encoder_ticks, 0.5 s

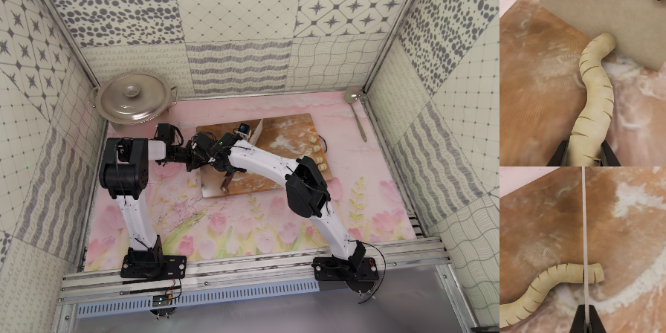R joints 57 133 120 -71 42 79, 353 34 107, 59 -29 -75, -42 -91 2, 3. L joints -1 116 60 -11 57 62, 389 155 34, 21 -85 -48, -97 -25 1, 25. Camera -185 20 944, 51 -1 -86, 1 -100 2
2694,3561,3418,1242,2526,2944,3,2037,3364,2735,1926,2695,2750,25

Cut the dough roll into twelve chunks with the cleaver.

2677,3363,3107,1464,2494,2788,0,2037,3364,2735,1926,2695,2750,25
